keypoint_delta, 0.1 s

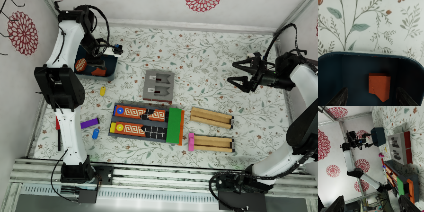R 287 593 342, -95 17 27, 10 96 -24, 75. L -236 716 468, 19 98 0, -5 1 -100, 65. Camera 800, 2 94 34, 100 -2 0

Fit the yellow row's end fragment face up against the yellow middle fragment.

R500500500499496501501504499 L479518500497496493498504483
